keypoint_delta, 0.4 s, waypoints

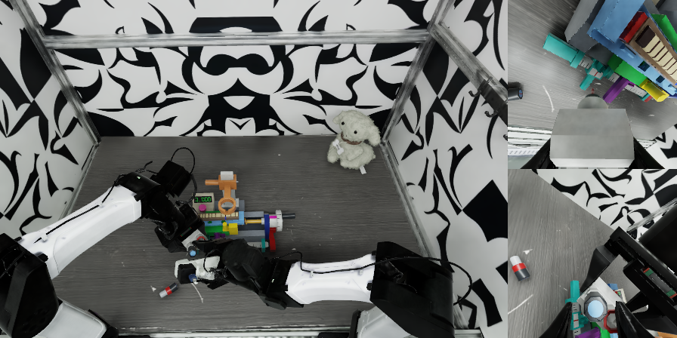R -140 697 314, -80 36 47, 11 -68 72, 41. L -158 725 365, 34 94 0, 76 -27 59, 54. Camera 861, 0 77 64, 100 0 0

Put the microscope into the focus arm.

R494499504499495502499501495 L500500500490503492510496508
